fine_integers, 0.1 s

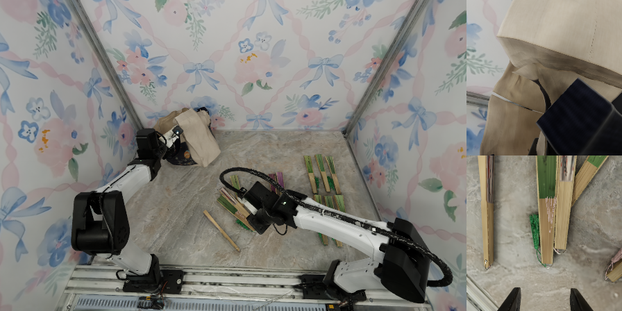R 190 -50 122, 23 27 -94, 74 -68 -1, 41. L 500 328 215, 92 6 -39, -27 -62 -74, 6. Camera -94 2 850, 62 4 -78, 3 -100 -3
19017,-4975,12163,-26985,-11831,-4874,4067,50009,32823,21459,-20478,9355,-13153,642

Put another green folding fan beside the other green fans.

18841,-5377,10598,-27335,-11867,-4454,3987,50012,32811,21454,-20482,9369,-13164,0
